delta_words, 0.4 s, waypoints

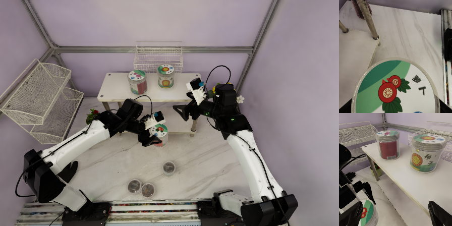R 61 489 466, -76 27 59, 62 3 79, 91. L -48 640 404, 71 69 15, 22 -1 -98, 82. Camera 885, 1 77 64, 100 -1 0

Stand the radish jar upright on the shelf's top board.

R left 19 down 39 near 40 tipaway 1 ccw 18 tipleft 1 open 1 L left 36 up 50 near 31 tipaway 1 cw 12 tipright 2 close 4
